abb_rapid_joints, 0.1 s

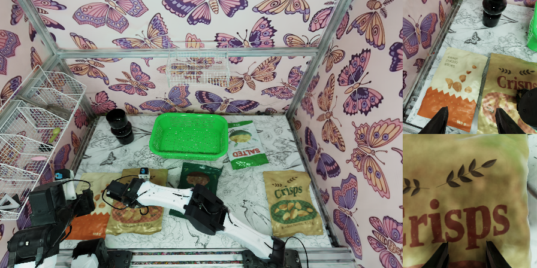R joints 71 147 130 -62 25 69, 240 179 35, 43 3 -90, 1 -100 -3, 42. L joints 9 28 48 -65 -5 -4, 162 345 230, 69 19 -70, 26 -97 0, 55. Camera -112 -54 895, 63 0 -78, -1 -100 0
T_ROB_R: MoveAbsJ [71.5,147.1,129.6,-62.0,24.9,68.6], vmax, fine, tool0;
T_ROB_R: g_MoveTo 42.1;
T_ROB_L: MoveAbsJ [8.8,27.8,47.8,-64.8,-5.1,-3.7], vmax, fine, tool0;
T_ROB_L: g_MoveTo 54.5;

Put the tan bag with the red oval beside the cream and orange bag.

T_ROB_R: MoveAbsJ [71.6,148.7,128.7,-61.8,26.7,68.4], vmax, fine, tool0;
T_ROB_R: g_MoveTo 49.4;
